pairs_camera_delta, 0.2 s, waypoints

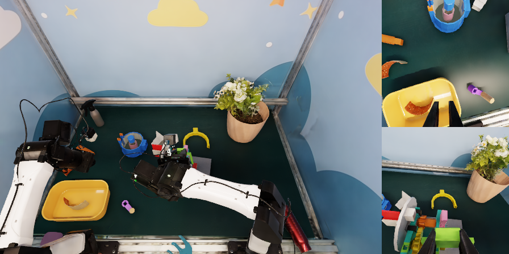R -37 91 735, 20 -46 86, 97 -2 -24, 29. L -372 130 754, 11 26 96, 96 21 -16, 14. Camera 898, 0 -63 -77

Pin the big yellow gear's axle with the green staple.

R: position x=-33 y=-9 z=-5 rotation rx=+7.5 ry=-6.5 rz=+6.0 grip=-29 | L: position x=+0 y=+0 z=+0 rotation rx=-0.1 ry=-0.1 rz=-0.1 grip=+1
